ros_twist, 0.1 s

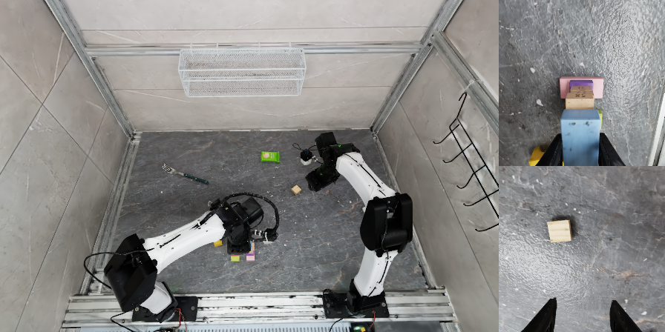R 397 -222 102, 13 8 -99, 53 -85 0, 48. L 176 55 95, -1 -16 -99, -100 0 1, 28. Camera -86 39 964, 55 -1 -83, -2 -100 0

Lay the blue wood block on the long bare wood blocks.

right_twist: {linear: {x: 0.000, y: 0.000, z: 0.000}, angular: {x: 0.00, y: 0.00, z: 0.00}}
right_gripper: {position: 0.049}
left_twist: {linear: {x: 0.000, y: 0.000, z: 0.000}, angular: {x: 0.00, y: 0.00, z: 0.00}}
left_gripper: {position: 0.054}
